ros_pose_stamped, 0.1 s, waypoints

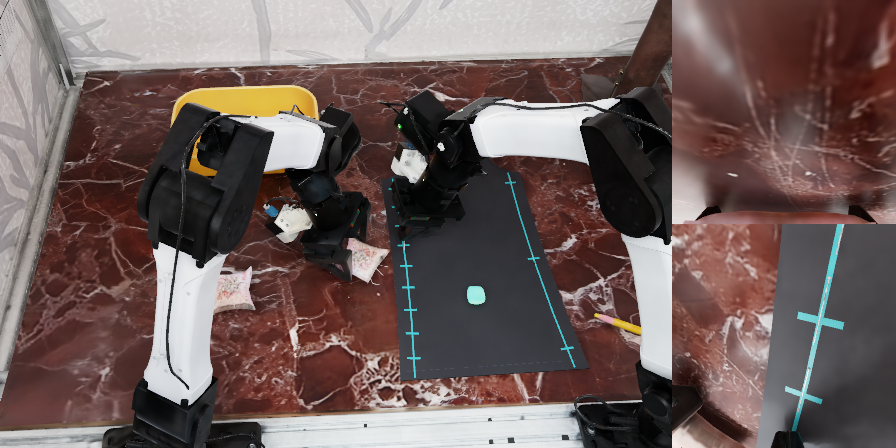R 324 -13 21, -1 33 -94, 17 -93 -33, 1. L 288 72 14, -15 -34 -93, 92 -40 0, 64. Camera -315 130 883, 61 -3 -79, -5 -100 0
right_pose: {position: {x: 0.3236, y: -0.0133, z: 0.0208}, orientation: {x: -0.982, y: -0.086, z: -0.009, w: 0.170}}
right_gripper: {position: 0.0010}
left_pose: {position: {x: 0.2884, y: 0.0721, z: 0.0143}, orientation: {x: 0.820, y: 0.540, z: -0.159, w: 0.103}}
left_gripper: {position: 0.0635}

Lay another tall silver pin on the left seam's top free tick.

right_pose: {position: {x: 0.3241, y: -0.0137, z: 0.0205}, orientation: {x: -0.982, y: -0.090, z: -0.008, w: 0.167}}
right_gripper: {position: 0.0000}
left_pose: {position: {x: 0.2884, y: 0.0715, z: 0.0142}, orientation: {x: 0.821, y: 0.538, z: -0.159, w: 0.105}}
left_gripper: {position: 0.0419}
